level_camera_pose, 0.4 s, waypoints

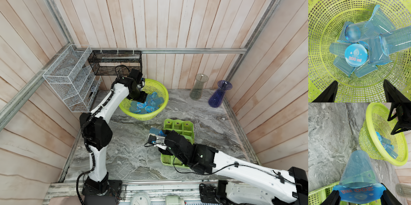R 37 588 261, -45 58 68, 34 -59 73, 56. L -96 605 528, 15 91 39, 93 0 -36, 71. Camera 799, 0 77 64, 100 0 0
R509647315455558568534441573056 L476651382515591539593500464071

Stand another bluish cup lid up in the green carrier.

R516645307459577549483441579015 L476652382515591539593500464070
